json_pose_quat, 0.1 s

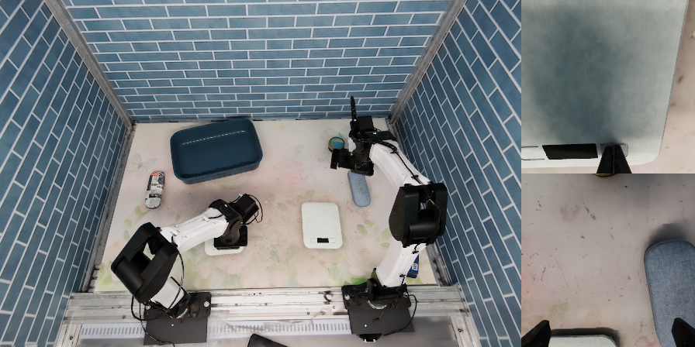R 413 -271 112, 25 8 -97, -21 -97 -14, 91. L 180 137 30, 0 1 -100, 0 -100 -1, 0. Camera -112 43 980, 51 -1 -86, -4 -100 -1
{"right": {"position": [0.413, -0.271, 0.112], "rotation": [0.056, -0.985, 0.112, -0.120], "gripper": 0.091}, "left": {"position": [0.180, 0.137, 0.030], "rotation": [0.004, -1.000, -0.001, 0.002], "gripper": 0.000}}

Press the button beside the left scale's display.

{"right": {"position": [0.460, -0.279, 0.110], "rotation": [0.077, -0.978, 0.130, -0.144], "gripper": 0.092}, "left": {"position": [0.180, 0.138, 0.001]}}
